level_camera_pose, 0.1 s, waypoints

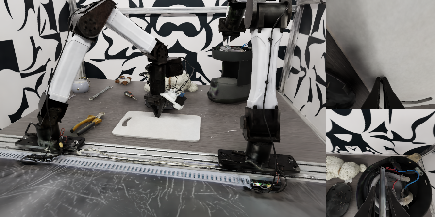R 283 107 1033, 8 68 73, 100 0 -10, 22. L -21 373 822, 1 100 0, -45 0 -89, 4. Camera 393, 0 39 92, 100 0 0
R571527508508568573600500490022 L495593456501600500455500411004

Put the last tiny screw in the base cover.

R571527508508567574599500490023 L495591457501600501456501410000
